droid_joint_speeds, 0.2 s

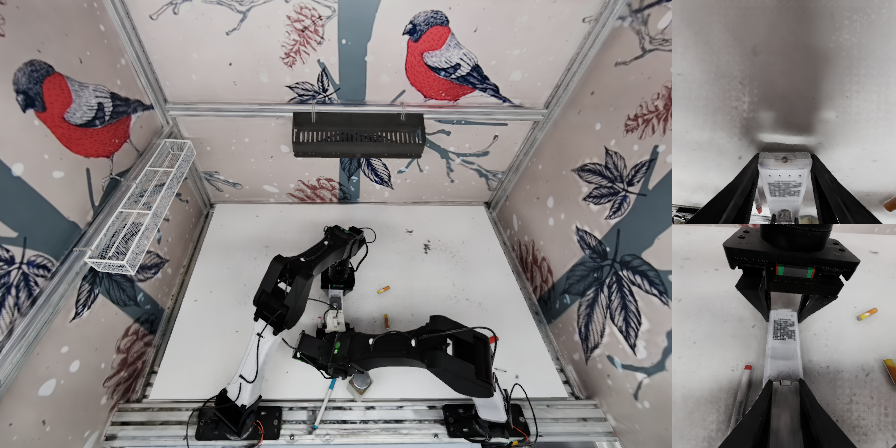R joints 74 120 76 -29 50 66, 236 67 39, 77 -3 -63, -2 -100 3, 24. L joints -33 134 110 -72 2 -33, 348 66 16, -13 6 -99, -1 -100 -6, 49. Camera -99 85 884, 64 -2 -76, -1 -100 2

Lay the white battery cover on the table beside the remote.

[-0.21, -0.37, -0.40, 0.10, -0.26, -0.21, 0.86, -0.01, -0.01, -0.01, 0.01, 0.00, -0.01, 0.94]
